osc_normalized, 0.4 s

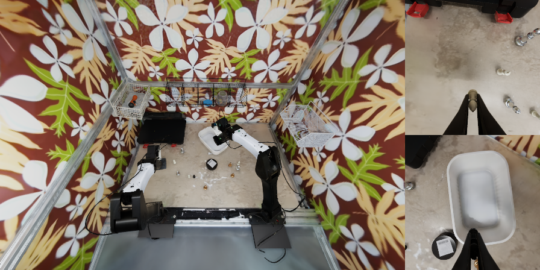R 448 -45 130, 38 24 -89, 52 -85 -1, 12. L 287 335 84, 44 6 -89, 13 -99 0, 16. Camera -116 66 895, 63 -1 -78, 0 -100 1

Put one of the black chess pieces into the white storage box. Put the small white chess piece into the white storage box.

[0.144, 0.047, -0.295, -0.009, 0.016, -0.024, 1.00, 0.115, -0.189, 0.139, -0.001, -0.018, -0.118, 1.00]
